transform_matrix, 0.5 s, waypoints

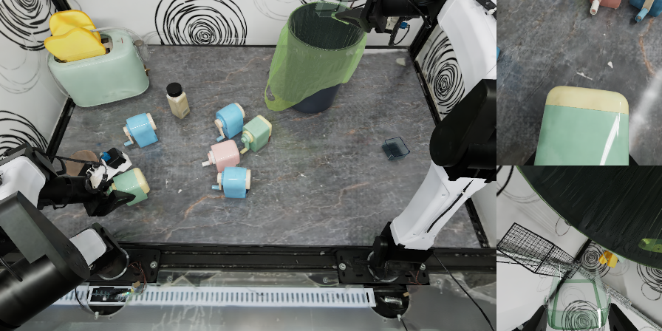R 483 -207 329, 55 74 -39, -78 29 -55, 54. L 166 298 64, 38 -54 -76, -82 -57 -1, 56. Camera -129 -1 703, 49 0 -87, 1 -100 0
right matrix: 0.294 -0.782 0.550 0.483 -0.608 0.291 0.739 -0.207 -0.738 -0.552 -0.389 0.329; gripper: 0.054
left matrix: 0.428 -0.822 0.377 0.166 -0.623 -0.570 -0.535 0.298 0.655 -0.006 -0.756 0.064; gripper: 0.056

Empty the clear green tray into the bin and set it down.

right matrix: 0.775 -0.291 0.560 0.484 -0.628 -0.264 0.732 -0.210 -0.066 -0.920 -0.388 0.336; gripper: 0.050
left matrix: 0.434 -0.821 0.371 0.163 -0.612 -0.571 -0.547 0.294 0.661 0.010 -0.750 0.048; gripper: 0.040
